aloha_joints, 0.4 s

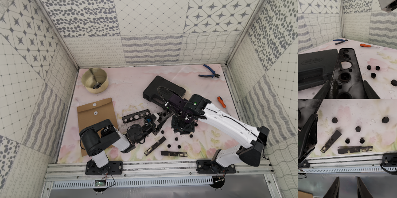R joints 54 83 85 -87 -8 63, 131 -90 204, -9 14 -99, -17 -98 -12, 28. L joints -57 98 18 79 -6 4, 234 -14 137, 64 -77 -4, -77 -64 -5, 49. Camera -139 38 977, 51 2 -86, -1 -100 -2
[-0.991, 1.711, 0.306, 1.373, -0.111, 0.070, 0.53, 0.937, 1.450, 1.476, -1.524, -0.140, 1.100, 0.30]

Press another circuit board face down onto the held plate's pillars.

[-0.977, 1.716, 0.304, 1.349, -0.113, 0.070, 0.27, 1.120, 1.322, 1.294, -1.456, -0.058, 0.616, 0.30]
